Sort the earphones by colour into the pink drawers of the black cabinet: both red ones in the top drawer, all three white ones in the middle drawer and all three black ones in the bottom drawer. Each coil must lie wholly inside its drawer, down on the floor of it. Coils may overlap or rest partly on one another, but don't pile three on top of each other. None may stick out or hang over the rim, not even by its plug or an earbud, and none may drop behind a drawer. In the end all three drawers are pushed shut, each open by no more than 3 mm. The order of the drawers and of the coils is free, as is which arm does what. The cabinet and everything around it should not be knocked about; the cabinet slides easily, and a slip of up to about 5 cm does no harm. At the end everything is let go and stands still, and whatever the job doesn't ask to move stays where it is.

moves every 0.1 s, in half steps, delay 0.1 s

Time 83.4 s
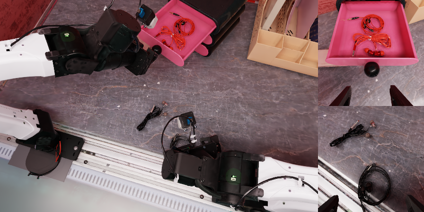C566 R517657290481581556595502530089 L493630349549566558576501435052

R507518510509506493500
R507518510509506493500
R509516510509506493500
R509510510509506493500
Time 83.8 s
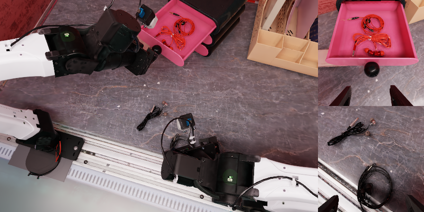C566 R517659290480581556595502530089 L493630349549566558576501435052

R509504510509506493500
R509502510509506493500
R511502509508506492500
R511504509508506492500
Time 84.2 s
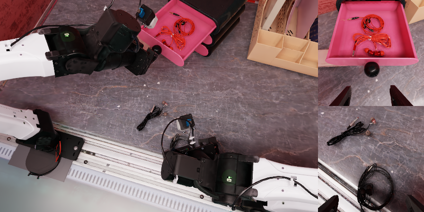C566 R517659290480580556595502530089 L493630349549566558576501435052

R510502507506504492500
R508500506505504495500
R507500502
R504500501
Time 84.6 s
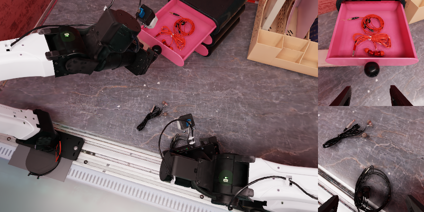C566 R518660291484579559596499528089 L493630349549566558576501435052

hold
hold
hold
hold
